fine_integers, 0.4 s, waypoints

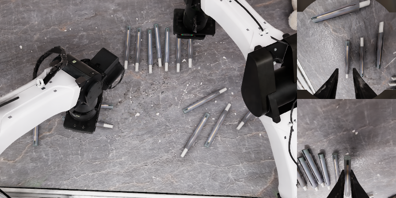R 466 -109 36, 9 -1 -100, -6 -100 1, 13. L 235 162 55, 1 15 -99, 98 -18 -2, 36. Camera 6 13 838, 33 -1 -94, -2 -100 0
46641,-10895,3644,31256,-918,1459,1291,23468,16158,5507,-23268,-19278,-1566,3556

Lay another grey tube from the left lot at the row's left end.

46552,-10933,3398,31231,-914,1359,0,23778,16011,5613,-23334,-19322,-1660,3586
